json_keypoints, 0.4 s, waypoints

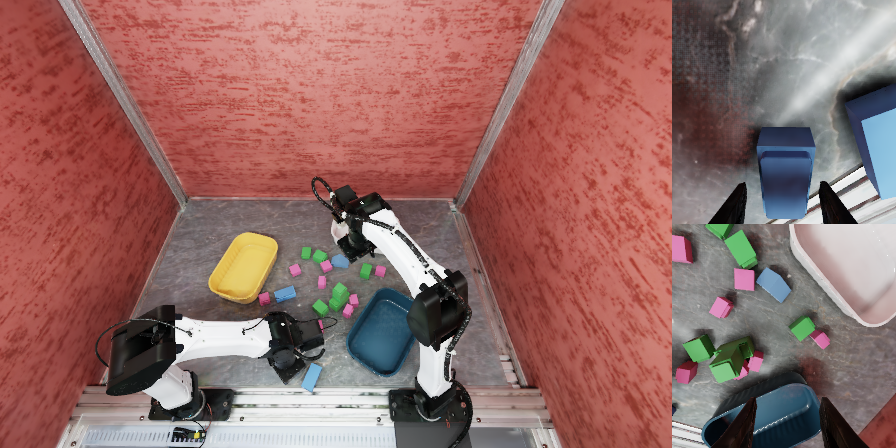R 350 -129 202, 21 -5 -98, 54 -83 15, 46. L 89 68 29, -2 3 -100, -75 -66 0, 51. Camera -114 -64 906, 63 0 -78, 0 -100 0
{"right": {"points": [324.4, -123.2, 319.5, 331.9, -101.4, 197.2, 367.3, -156.0, 207.4]}, "left": {"points": [91.3, 64.5, 148.6, 62.2, 44.8, 28.5, 115.6, 91.4, 28.8]}}

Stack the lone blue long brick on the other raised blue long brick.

{"right": {"points": [324.4, -123.2, 319.5, 332.1, -101.7, 197.3, 367.0, -155.7, 207.3]}, "left": {"points": [93.6, 61.5, 138.4, 65.2, 38.9, 18.6, 118.9, 85.8, 18.2]}}
